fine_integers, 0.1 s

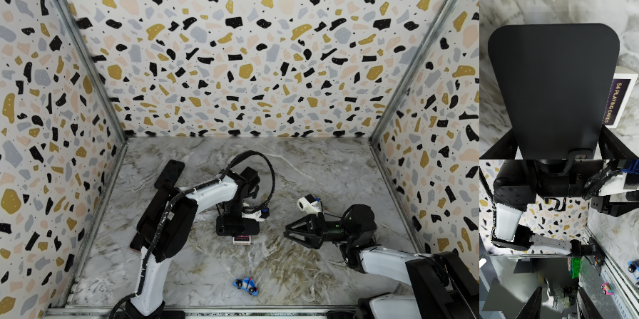R 194 -88 198, -1 100 0, -2 0 -100, 35. L 299 68 37, -1 -1 -100, -100 -2 1, 74. Camera -138 62 889, 65 -1 -76, 0 -100 1
19406,-8837,19814,-15676,114,233,3473,29949,6760,3737,22353,-21875,-95,7425

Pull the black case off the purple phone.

19406,-8835,19840,-15664,98,219,3538,30025,6752,3988,22308,-21832,-2,6462
